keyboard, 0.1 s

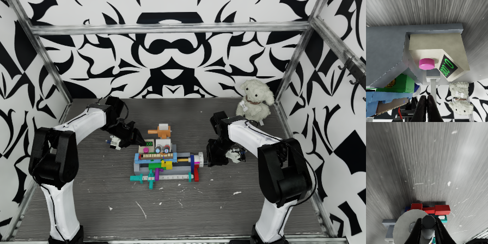R 109 786 442, -27 96 -3, 4 -2 -100, 16. L -172 763 521, 64 77 0, 1 -1 100, 0. Camera 861, 0 77 64, 100 0 0

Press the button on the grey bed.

R> r2 w1 x5
